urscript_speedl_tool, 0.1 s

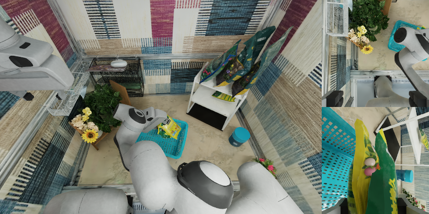R -10 690 424, 75 65 9, 65 -76 5, 45. L -326 265 260, 0 100 0, 100 0 2, 78. Camera 889, -1 77 63, 100 2 0

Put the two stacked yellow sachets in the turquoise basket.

speedl(in_tool([-0.005, -0.020, -0.015, 0.03, -0.06, 0.01]), a=5) # right
rq_move(127) # right
speedl(in_tool([0.000, 0.000, 0.000, 0.00, 0.00, 0.00]), a=5) # left
rq_move(0) # left
